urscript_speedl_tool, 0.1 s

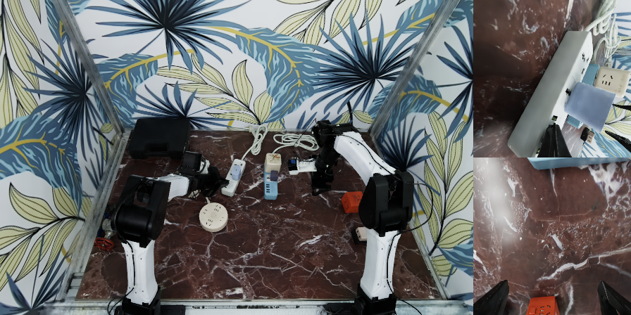R 293 792 518, -8 100 -5, 12 6 99, 88. L -24 849 551, 71 60 37, 53 -80 29, 0. Camera 890, 2 78 62, 100 -2 0

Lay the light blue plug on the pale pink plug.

speedl(in_tool([0.212, 0.021, 0.029, -0.25, 0.92, 0.40]), a=5) # right
rq_move(14) # right
speedl(in_tool([0.000, 0.000, 0.000, 0.00, 0.00, 0.00]), a=5) # left
rq_move(255) # left
